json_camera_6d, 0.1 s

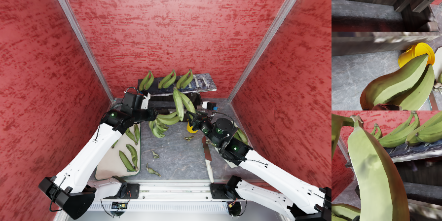R 131 10 576, -49 -62 61, 84 -15 52, 35. L -62 15 614, 47 -5 88, 88 -7 -48, 25. Camera 797, 1 -63 -77
{"right": {"position": [0.131, 0.010, 0.576], "rotation": [0.230, -0.771, -0.594, 0.840, -0.151, 0.521], "gripper": 0.035}, "left": {"position": [-0.062, 0.015, 0.614], "rotation": [-0.089, -0.996, -0.013, 0.876, -0.072, -0.478], "gripper": 0.025}}

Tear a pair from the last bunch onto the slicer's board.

{"right": {"position": [0.157, -0.016, 0.596], "rotation": [0.147, -0.829, -0.540, 0.920, -0.087, 0.383], "gripper": 0.025}, "left": {"position": [-0.068, 0.036, 0.618], "rotation": [-0.264, -0.965, -0.002, 0.849, -0.231, -0.475], "gripper": 0.014}}
